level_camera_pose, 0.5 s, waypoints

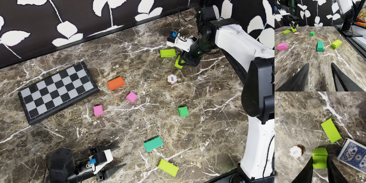R 174 715 437, -36 92 13, 45 5 89, 31. L -67 708 64, 89 26 36, 38 -2 -92, 55. Camera 759, -1 92 39, 100 1 0
R544679359464592513545505589031 L483677266589526536538498408055

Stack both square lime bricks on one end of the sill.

R535667341467592521558503581019 L483677266589526536538499408056
